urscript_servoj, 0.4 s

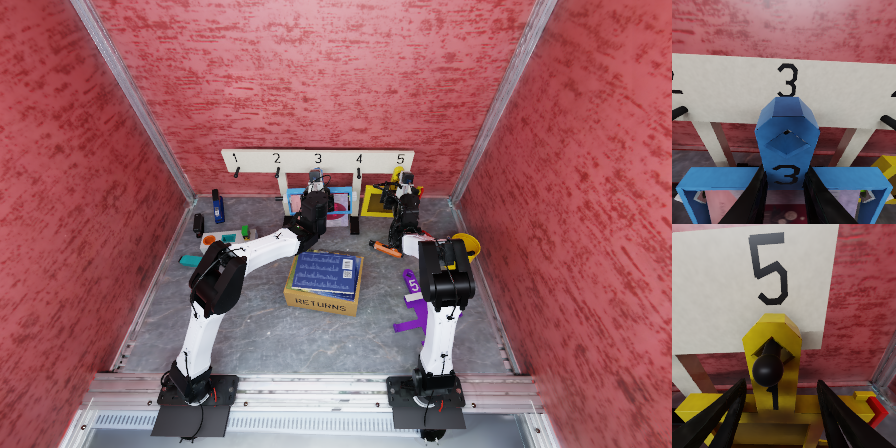R joints 4 118 70 48 5 5, 591 -273 219, 100 -1 0, -1 -100 -6, 69. L joints -39 127 98 23 -40 -6, 550 -4 247, 100 1 -9, 2 -100 4, 34. Camera -125 -63 881, 63 0 -77, 1 -100 0
servoj([0.0756, 2.0514, 1.2214, 0.8304, 0.0848, 0.0883]) # right
rq_move(69) # right
servoj([-0.6783, 2.2097, 1.7073, 0.3967, -0.6941, -0.1134]) # left
rq_move(164) # left

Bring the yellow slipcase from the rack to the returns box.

rq_move(67) # right
servoj([-0.6736, 2.2512, 1.7080, 0.4089, -0.6923, -0.1093]) # left
rq_move(255) # left
